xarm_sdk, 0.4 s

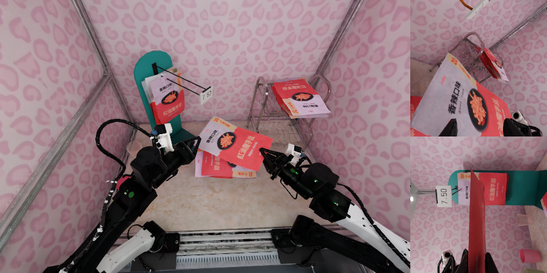R 214 -125 364, 80 60 3, 4 0 -100, 13. L 230 120 419, 76 -65 -3, -40 -51 76, 43. Camera -145 95 870, 66 -2 -75, -3 -100 0
right.set_servo_cartesian([214.4, -125.1, 363.8, -88.1, -1.6, -53.5])
right.set_gripper_position(114)
left.set_servo_cartesian([229.6, 119.7, 419.1, 92.2, -40.3, 48.3])
left.set_gripper_position(393)

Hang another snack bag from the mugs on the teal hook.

right.set_servo_cartesian([210.3, -134.3, 393.9, -85.2, -0.8, -60.0])
right.set_gripper_position(58)
left.set_servo_cartesian([230.2, 121.5, 422.7, 91.2, -39.7, 49.8])
left.set_gripper_position(396)
